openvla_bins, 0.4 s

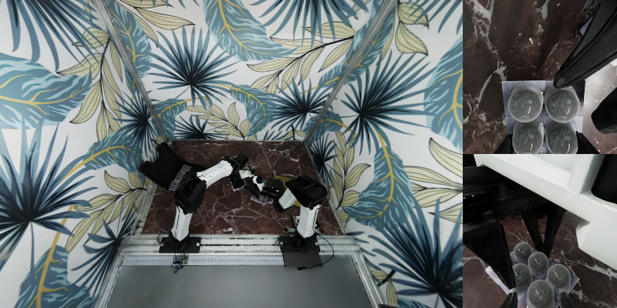R 98 187 895, -89 -25 37, 44 -70 57, 34. L 43 180 904, 21 55 81, 33 74 -59, 50. Camera 900, 2 -62 -78

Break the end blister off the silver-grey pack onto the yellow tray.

120 127 133 128 128 128 94 128 128 128 128 128 128 128
